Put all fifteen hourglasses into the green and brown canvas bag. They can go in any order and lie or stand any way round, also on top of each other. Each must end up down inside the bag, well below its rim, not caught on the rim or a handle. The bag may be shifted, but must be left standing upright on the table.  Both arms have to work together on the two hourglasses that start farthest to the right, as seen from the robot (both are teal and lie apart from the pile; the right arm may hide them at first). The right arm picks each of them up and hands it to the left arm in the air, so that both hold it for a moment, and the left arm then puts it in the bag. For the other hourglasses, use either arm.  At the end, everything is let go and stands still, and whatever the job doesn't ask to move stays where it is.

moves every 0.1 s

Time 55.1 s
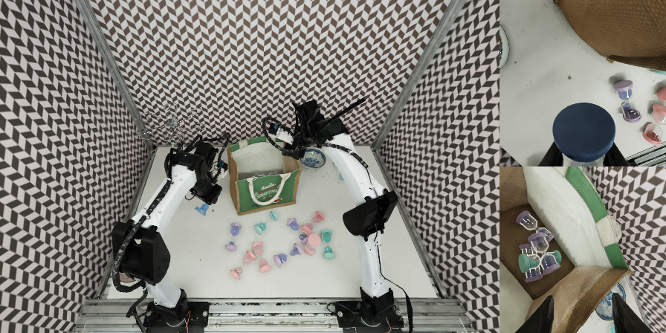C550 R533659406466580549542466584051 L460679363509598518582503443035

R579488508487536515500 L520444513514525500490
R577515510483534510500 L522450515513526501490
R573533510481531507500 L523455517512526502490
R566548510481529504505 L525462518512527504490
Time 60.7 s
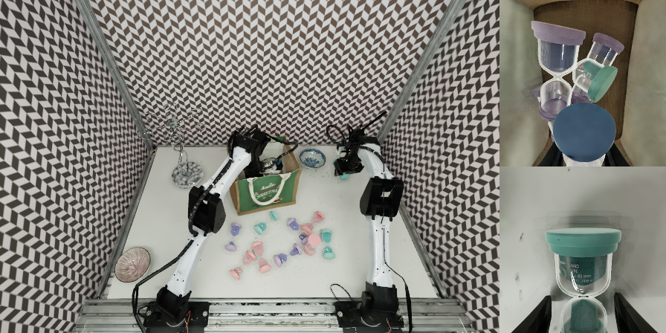C550 R602720418496598518598501518056 L500699393515598510520507402035

R500496500 L496540484482497499490
R500496500 L496533485485497499490
R500496500501500500462 L498525487488498500518
R500497500501500500462 L498521488489498500518
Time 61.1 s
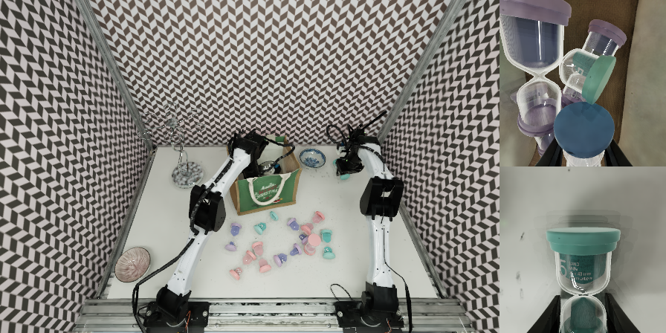C550 R602719418496598518598501517038 L500704391516599503521500402045

R500497500501500500481 L499518489490498500514
R500497500501500500481 L498518490491498500500
R500498500501500500481 L498518491491498501500
R500498500 L498518491491498501500
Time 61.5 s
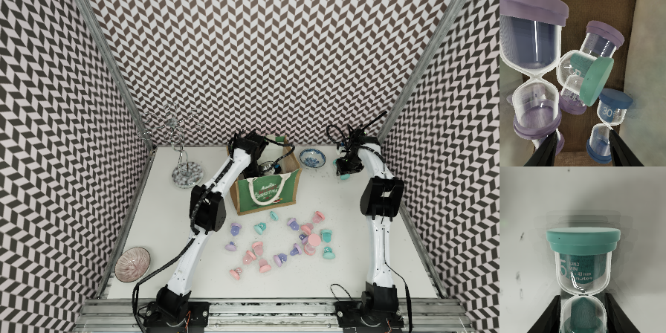C550 R602719418496598518598501517038 L500705391516599501521498402052

R500490497 L494512495496495504500
R499482495 L490502501501493507500
R492461492503500503490 L490481509510492508500
R486439490506499506490 L491462518519491509500
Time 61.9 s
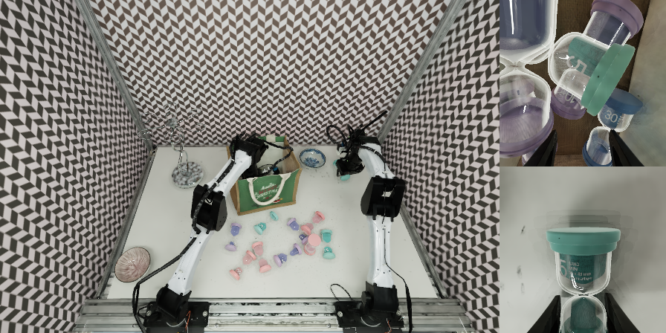C550 R601718416495598517599502517038 L497709390510599499527496404052

R472420486510497512490 L498446521524493505500
R460410485514495516490 L504431523528495501500
R449414479514494519490 L510424521527496494500
R441422478515492521490 L512426520525495490500
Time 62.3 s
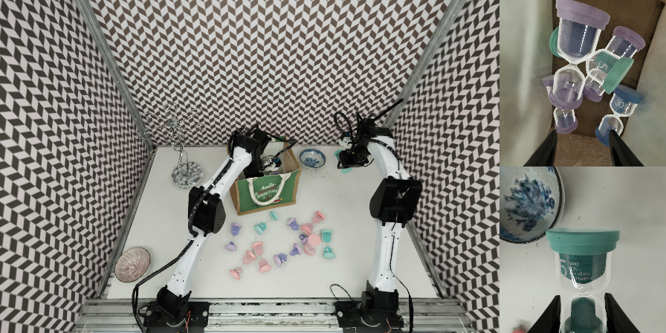C550 R592694409483595526597512520038 L499695395510598519532515406052

R437430478515490522490 L511430517522493485500
R437433479516490523490 L510432514519491481500
R438432479518489523490 L509428508516486474500
R438430478520488524490 L510421504514482467500
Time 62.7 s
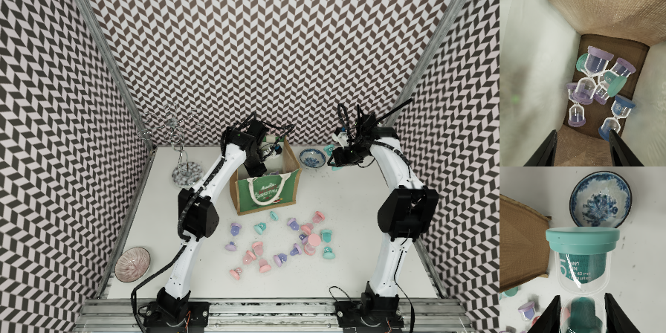C550 R575677399463587534591527531038 L501681397523592532544520412052

R436429477522486524490 L507420493511478462500
R435429476524485524490 L505419484509475459500
R433432474524483525490 L507425473506475458500
R431434471524481525490 L510427468506476457500
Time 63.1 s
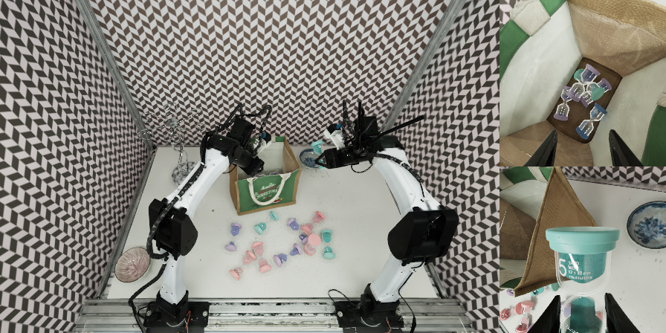C550 R556662389442570541579538548038 L500665388542581541568502427052

R430440468524479526490 L512432463505477455505
R429446464523477526490 L512435459505478454505
R429459460521476526490 L513436454504481452500
R430467458520474525490 L511434451505484450500
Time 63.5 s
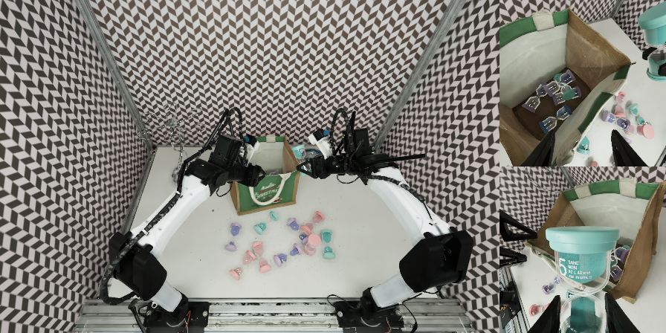C550 R535655375421550535558545567038 L501655371559563550578471444056

R436476458517475523490 L508440456505488454500
R441480460516476521490 L506446460505491459500
R452481466514480518490 L505456473506494470500
R461481471513482516490 L504467482506497478500
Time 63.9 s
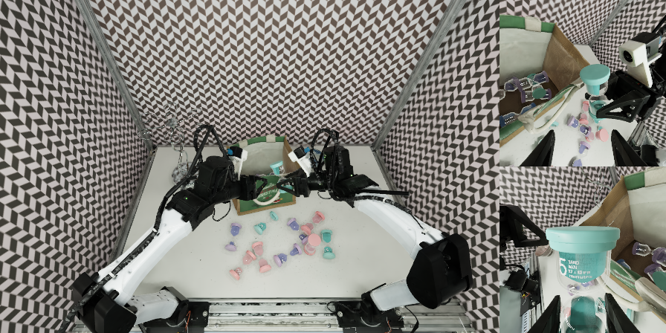C550 R518659362408536518535549580038 L502647357572543555569446452056

R474479480512487513490 L503473492507498486500
R482479486510491510490 L502478497507498491500
R490478492509494508490 L501478499507499493500
R493478495509495507490 L500479499508499494500
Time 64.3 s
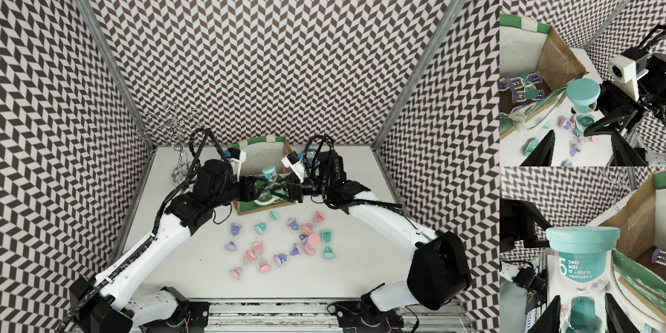C550 R513659358405530513527549583038 L503646356574539555566441453056

R496479497508496506490 L499480499508499495500
R497480497507496505490 L499480499508499495500
R497482496507497504490 L499482499507499496500
R497482497506497504490 L499487500505499497500
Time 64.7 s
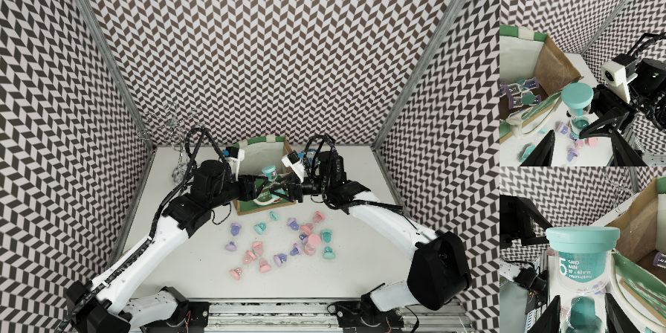C550 R513657358405528512525548584038 L503641356575533557564441450056

R497483497506497504490 L500494501503499499500
R498487498505498503490
R498491499503499502490 L500503501
R499494500 L499503501
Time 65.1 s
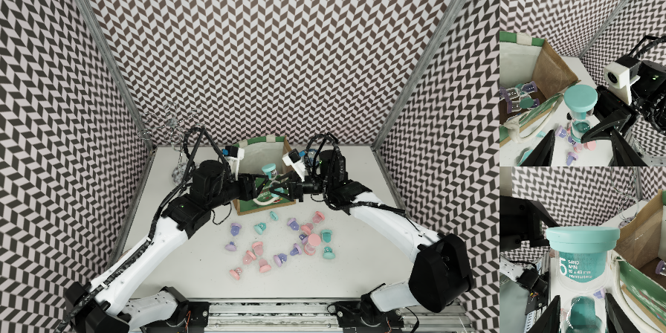C550 R512654357404525511522545587038 L503640356575531558563442449056

R499497501 L499502501
R500498502
R500498502
R500498502
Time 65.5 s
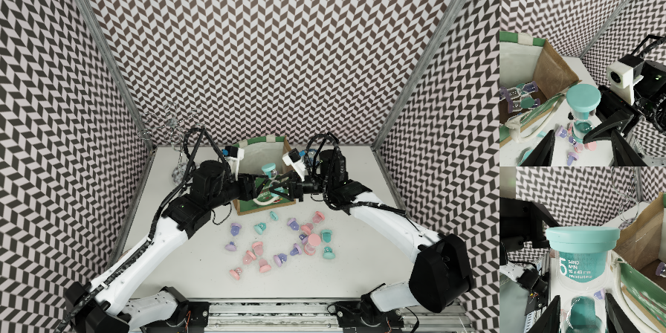C550 R512654357404524511522544587038 L503640356575532558564442450056

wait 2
R500502501
R500502501
R500502501
R500502501
R500502500
